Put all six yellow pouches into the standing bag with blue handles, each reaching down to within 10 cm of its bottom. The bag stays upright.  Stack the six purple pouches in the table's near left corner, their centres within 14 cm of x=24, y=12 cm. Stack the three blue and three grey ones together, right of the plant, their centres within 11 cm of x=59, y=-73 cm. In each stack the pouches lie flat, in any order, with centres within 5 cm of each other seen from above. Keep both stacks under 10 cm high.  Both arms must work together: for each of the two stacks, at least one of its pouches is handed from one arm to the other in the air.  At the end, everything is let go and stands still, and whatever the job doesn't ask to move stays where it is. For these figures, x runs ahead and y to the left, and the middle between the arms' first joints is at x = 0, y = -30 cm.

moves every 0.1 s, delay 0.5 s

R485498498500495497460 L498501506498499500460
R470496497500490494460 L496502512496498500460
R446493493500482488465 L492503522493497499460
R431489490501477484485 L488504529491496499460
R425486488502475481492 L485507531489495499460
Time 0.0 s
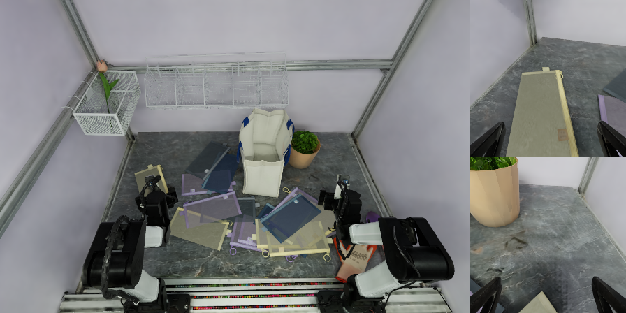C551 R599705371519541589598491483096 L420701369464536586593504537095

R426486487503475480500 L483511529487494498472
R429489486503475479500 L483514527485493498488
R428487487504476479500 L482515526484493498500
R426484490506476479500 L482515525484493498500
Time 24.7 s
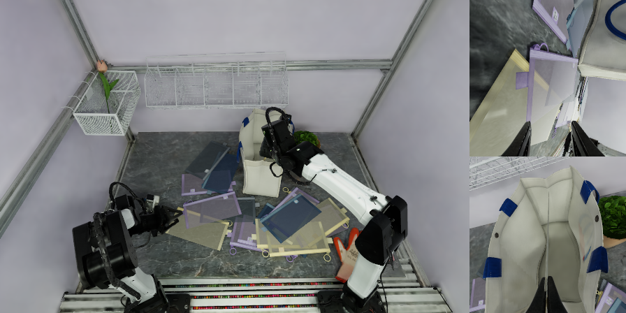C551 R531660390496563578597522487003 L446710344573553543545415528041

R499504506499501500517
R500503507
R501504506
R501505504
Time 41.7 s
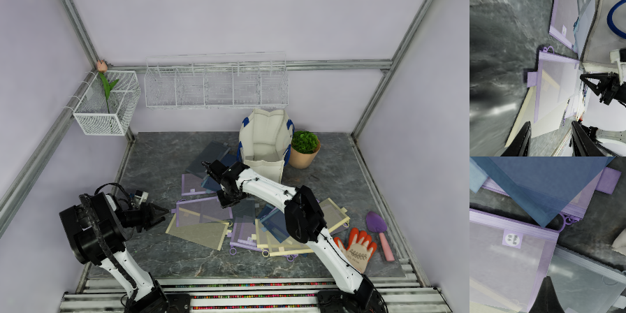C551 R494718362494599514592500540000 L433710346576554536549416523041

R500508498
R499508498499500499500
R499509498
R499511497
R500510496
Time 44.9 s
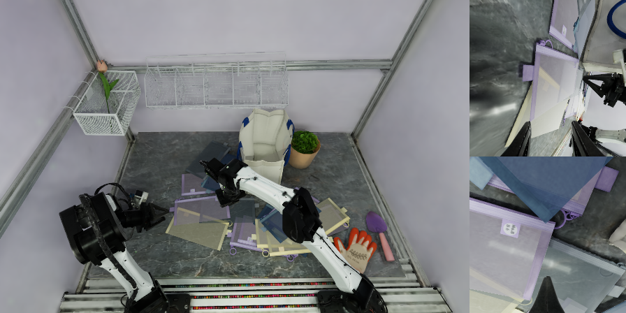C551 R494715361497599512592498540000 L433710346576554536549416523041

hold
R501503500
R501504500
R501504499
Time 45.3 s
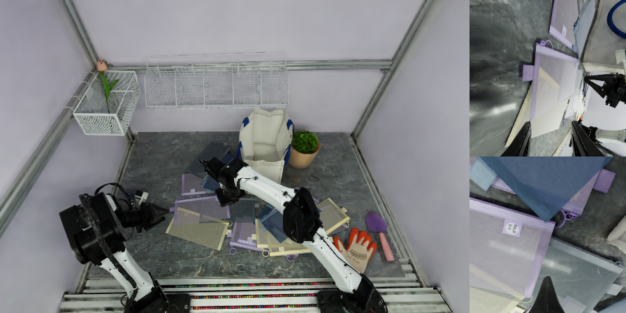C551 R493714361496599512592498540000 L433710346576554536549416523041

R501503499
R501503499
R501503499
R501503499
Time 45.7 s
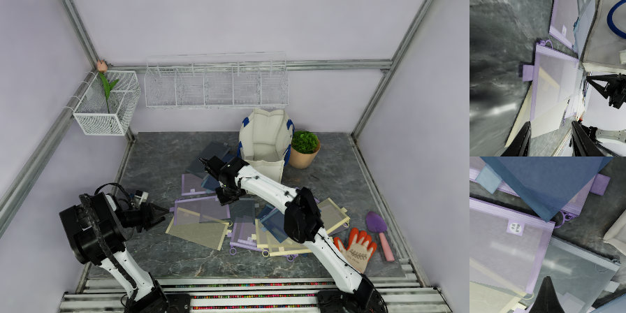C551 R493712361496599513592499540000 L433710346576554536549416523041

R501503499
R501503500
R500502500
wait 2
R494511501500500499500
R489521501499499499500
R490524501
R494528499498499497500
R497523497498499496500
R497517497498499497500
R496513498
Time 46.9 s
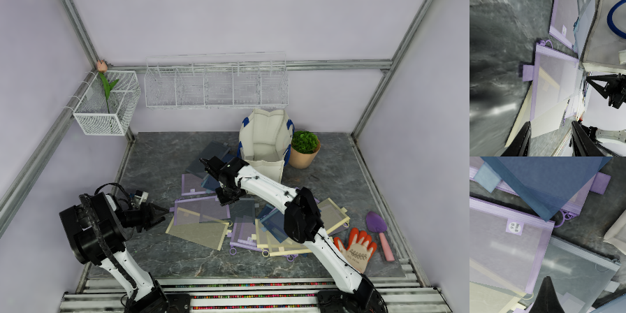C551 R493712362495599513592499540000 L433710346576554536549416523041

R497511497
R498511497
R499513496
R499513496
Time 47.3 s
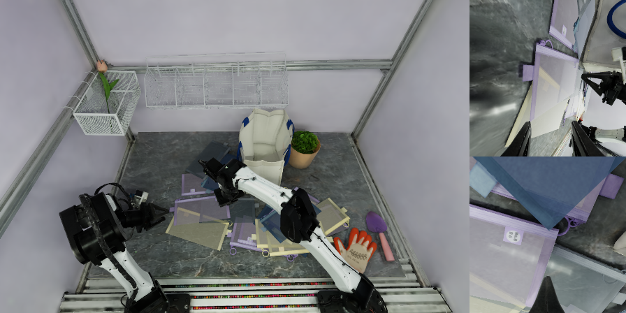C551 R492717362496599512592498540000 L433710346576554536549416523041

R499510498
R500508499
R500508500
R501511499
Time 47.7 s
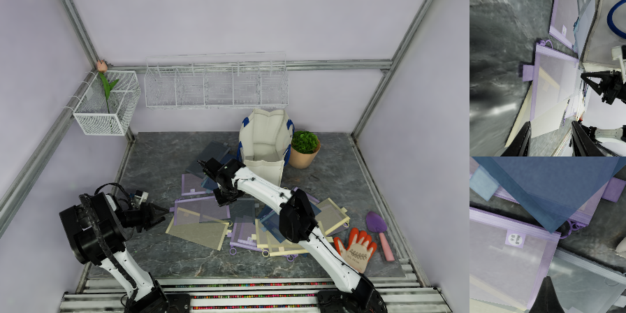C551 R491717363497599512591498540000 L433710346576554536549416523041

R500510499
R500509499
R499508498
R499507498
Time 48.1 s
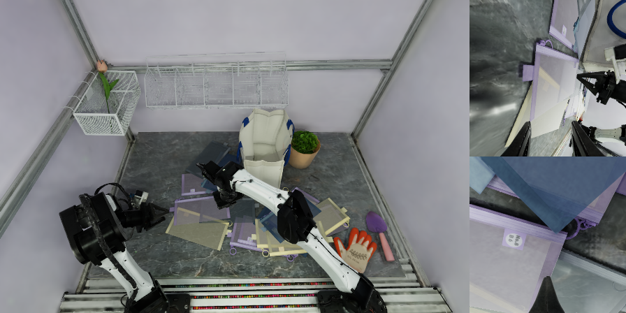C551 R491720361498599511591497541000 L433710346576554536549416523041

R498507498
R498507498
R498507498
R498506498
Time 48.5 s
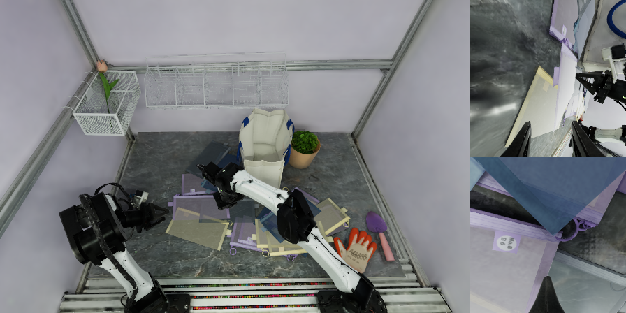C551 R492721362499599512591496541000 L433710346576554536549416523041

R498506498
R498506498 L506505508500504500500
R498506498 L512511515500508500500
R498506498 L514510516500507500500
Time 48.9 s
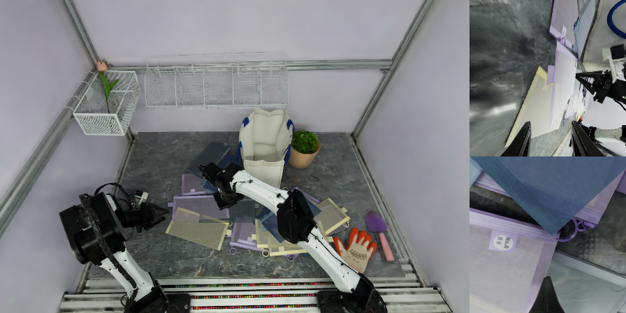C551 R492721362500599512591495541000 L433710346577554536549416523041

R498506498 L512508514500505500500
R498506498 L515505512
R498506498 L521504514
R498507498 L526505515
R498506498 L527502515
R498506498 L514498515502497499495
R498506498 L504495514503496499495
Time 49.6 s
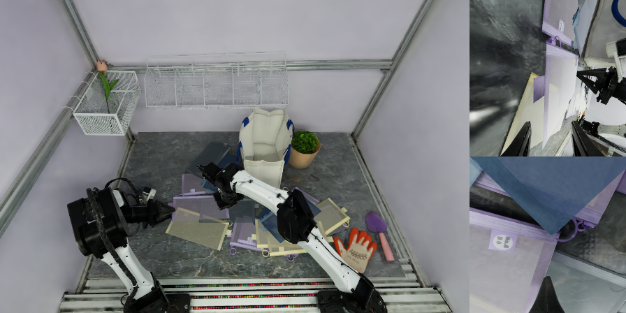C551 R492721362500599512591495541000 L438712349579554529550416519041

R498506498 L499495511503496499500
R498506498 L499495507503497499500
R498507498 L500495505503498499500
R498506498 L500495505503499499500
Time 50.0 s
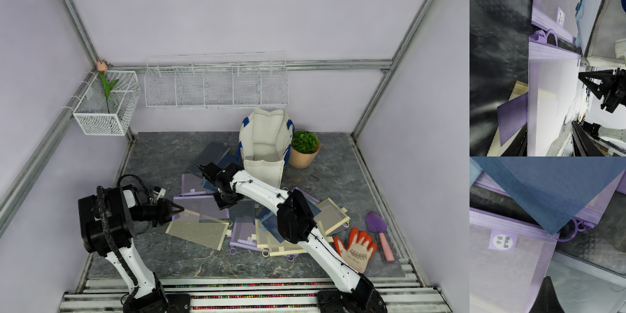C551 R492721362500599512591495541000 L446715351579555526551416520041

R498506498 L501488505504500496483
R498506498 L503482504504500493483
R499499499 L504473503505500490478
R500491500 L503466504506500488486
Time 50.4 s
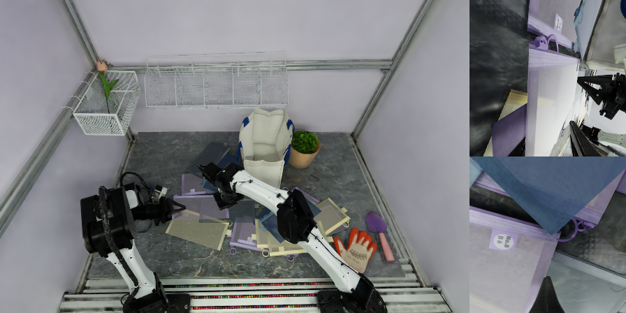C551 R492721362500599512591495541000 L447715353579555528551417521037

R507478498 L502466505506500488486
R513466497 L500475503504500492492
R522458494 L498486500501500496500
R527447494 L498486500502500497500
